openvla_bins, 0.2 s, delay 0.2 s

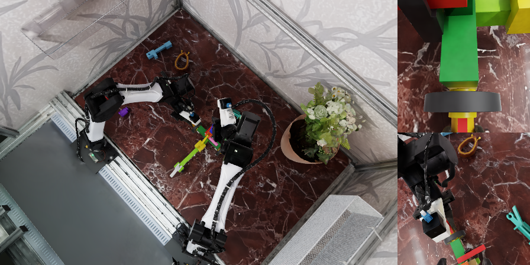R 69 -50 941, -35 -51 79, 93 -26 25, 26. L -30 -45 1165, 50 64 59, -70 69 -16, 17. Camera 1166, 0 -21 -98

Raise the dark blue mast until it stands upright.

128 128 128 128 128 129 72 128 128 128 128 128 128 0
